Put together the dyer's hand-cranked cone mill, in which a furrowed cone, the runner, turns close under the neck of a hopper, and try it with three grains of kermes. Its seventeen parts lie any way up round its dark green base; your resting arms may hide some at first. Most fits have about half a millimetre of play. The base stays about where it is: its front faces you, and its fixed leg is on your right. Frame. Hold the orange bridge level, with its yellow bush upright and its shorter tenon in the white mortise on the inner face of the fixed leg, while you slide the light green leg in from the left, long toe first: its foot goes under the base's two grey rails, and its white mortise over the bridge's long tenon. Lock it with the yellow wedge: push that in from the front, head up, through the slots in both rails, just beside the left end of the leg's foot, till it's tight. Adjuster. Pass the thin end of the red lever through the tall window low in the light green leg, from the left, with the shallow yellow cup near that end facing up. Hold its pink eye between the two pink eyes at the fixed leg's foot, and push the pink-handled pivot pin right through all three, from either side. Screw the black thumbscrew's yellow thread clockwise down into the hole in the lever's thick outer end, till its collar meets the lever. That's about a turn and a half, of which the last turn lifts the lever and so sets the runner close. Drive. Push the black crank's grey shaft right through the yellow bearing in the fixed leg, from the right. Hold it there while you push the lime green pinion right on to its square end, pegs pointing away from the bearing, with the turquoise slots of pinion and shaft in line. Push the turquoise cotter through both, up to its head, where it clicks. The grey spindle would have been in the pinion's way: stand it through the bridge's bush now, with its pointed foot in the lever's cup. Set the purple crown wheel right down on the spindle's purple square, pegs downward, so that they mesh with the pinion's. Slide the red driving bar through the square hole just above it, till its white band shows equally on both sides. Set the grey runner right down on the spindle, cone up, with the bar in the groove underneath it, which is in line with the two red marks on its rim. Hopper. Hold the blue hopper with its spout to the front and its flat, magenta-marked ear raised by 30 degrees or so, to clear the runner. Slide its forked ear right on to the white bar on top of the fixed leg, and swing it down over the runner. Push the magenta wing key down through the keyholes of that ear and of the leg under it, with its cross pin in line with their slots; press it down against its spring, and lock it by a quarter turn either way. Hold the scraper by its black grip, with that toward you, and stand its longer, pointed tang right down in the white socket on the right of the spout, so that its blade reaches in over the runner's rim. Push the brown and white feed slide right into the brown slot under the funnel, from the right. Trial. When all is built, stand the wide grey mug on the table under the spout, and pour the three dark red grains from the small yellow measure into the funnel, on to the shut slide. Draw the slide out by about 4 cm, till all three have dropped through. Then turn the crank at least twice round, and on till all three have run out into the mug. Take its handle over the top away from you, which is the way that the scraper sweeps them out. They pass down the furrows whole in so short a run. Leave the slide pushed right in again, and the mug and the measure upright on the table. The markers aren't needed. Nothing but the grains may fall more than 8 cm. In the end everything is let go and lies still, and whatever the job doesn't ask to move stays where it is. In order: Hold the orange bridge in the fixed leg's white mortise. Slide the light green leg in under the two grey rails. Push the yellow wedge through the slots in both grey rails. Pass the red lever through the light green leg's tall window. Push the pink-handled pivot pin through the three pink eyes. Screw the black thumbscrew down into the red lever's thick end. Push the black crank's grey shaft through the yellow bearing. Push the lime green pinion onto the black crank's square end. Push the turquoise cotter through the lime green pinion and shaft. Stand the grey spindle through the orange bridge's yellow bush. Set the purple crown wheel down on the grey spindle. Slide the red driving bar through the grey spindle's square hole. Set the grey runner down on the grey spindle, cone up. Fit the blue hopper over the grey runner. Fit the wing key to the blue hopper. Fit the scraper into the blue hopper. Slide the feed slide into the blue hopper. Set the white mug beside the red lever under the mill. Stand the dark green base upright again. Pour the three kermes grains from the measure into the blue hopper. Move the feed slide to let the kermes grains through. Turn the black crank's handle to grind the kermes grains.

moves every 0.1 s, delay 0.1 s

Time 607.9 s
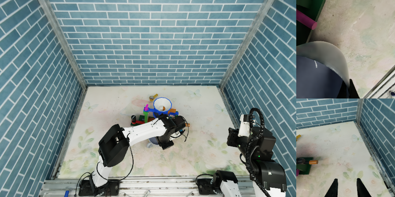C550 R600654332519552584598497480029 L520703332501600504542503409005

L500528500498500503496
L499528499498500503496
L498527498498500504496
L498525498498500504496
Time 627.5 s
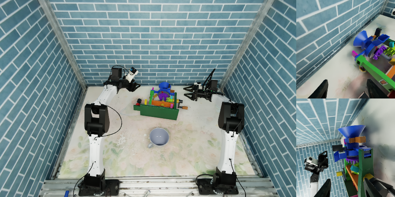C550 R565697428413528540523596484051 L482680434565551556566498425063

R490511492503486510500
R488512492503487507500
R488514494503488506500
R487514495503489505500
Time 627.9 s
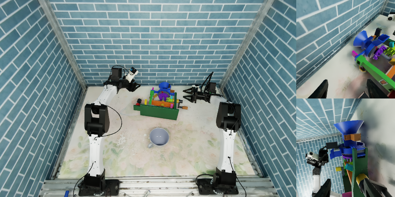C550 R564702428408522533518597485051 L482680434565551556566498425063

R485516495502489505500
R483514495502489505500
R482512495502489505500
R485507493502490505500
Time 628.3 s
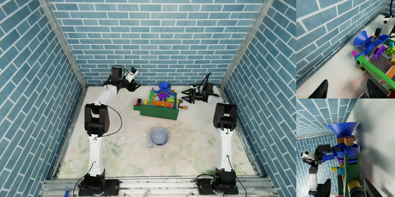C550 R563707430407521529518598487051 L482680434565551556566498425063

R488504492502491506500
R491500491501492506500
R492499491501493506500
R492498491501494505500
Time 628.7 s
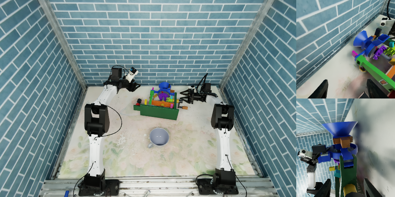C550 R560710431406521525519598489051 L482680434565551556566498425063

R492497491501494505500
R492497491501494505500
R492497491501494505500
R493498493501495505500
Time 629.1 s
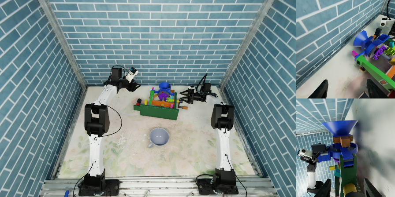C550 R560710430405520524518598490051 L482680434565551556566498425063

R495498494501497504500
R498499497500498503500
hold
hold
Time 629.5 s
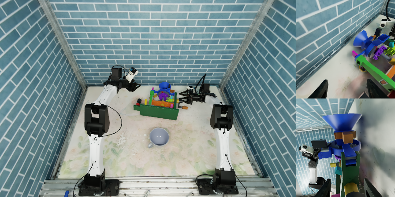C550 R558709428404516521515599491051 L482680434565551556566498425063

hold
hold
hold
hold
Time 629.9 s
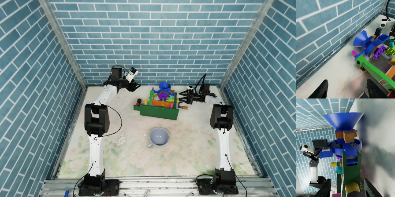C550 R558709428403515520514599491051 L482680434565551556566498425063

hold
R501502500
hold
hold
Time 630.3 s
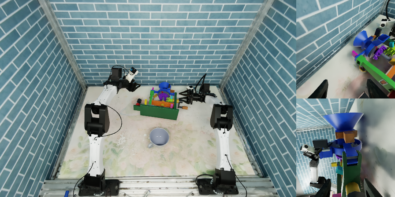C550 R558709428403515520514599491051 L482680434565551556566498425063

hold
R501502500
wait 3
R500501500
R499502501
R495503501
R493504502500499499500
R489505502
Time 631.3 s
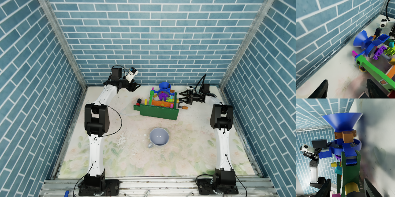C550 R558710428403515520514599490051 L482680434565551556566498425063

R484503504501498498500
R481501504501498497500
R481500506502499497500
R484499506502500497500
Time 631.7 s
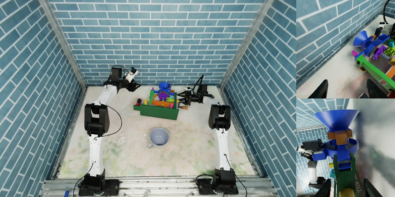C550 R554712428403516518514598489051 L482680434565551556566498425063

R486499506
R489499506
R490500505
R492499505
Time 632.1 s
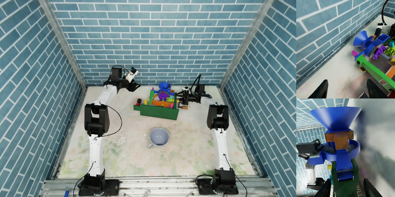C550 R551713429403517517515598490051 L482680434565551556566498425063

R493498505
R495497504
R496498503
R496498503
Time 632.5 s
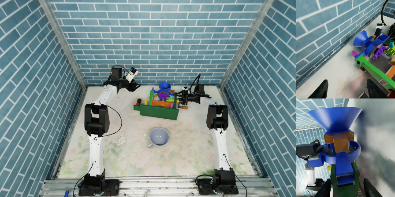C550 R550713429403517518515598490051 L482680434565551556566498425063

R496498503
R497497503
R498497502
R499496502
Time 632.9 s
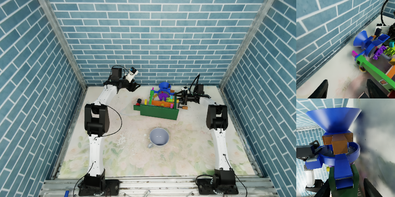C550 R549713430403518518516598490051 L482680434565551556566498425063

R500496502
R500496501
R500496501
R500496501
R500496501
R500496500
R500496500
R500496501
R500497500
R500497500
R500497500
R500497500
R500497500
R500497500
R500497500
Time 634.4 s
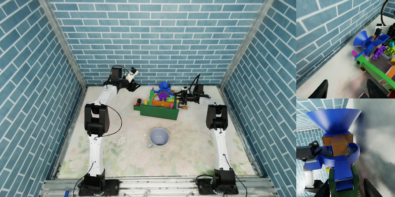C550 R549713430403518519517598490051 L482680434565551556566498425063

R500497500
R500497500
R500497500
R500497500500499501465
R500497500500499501465
R500499500500500500480
R501502500499500500483
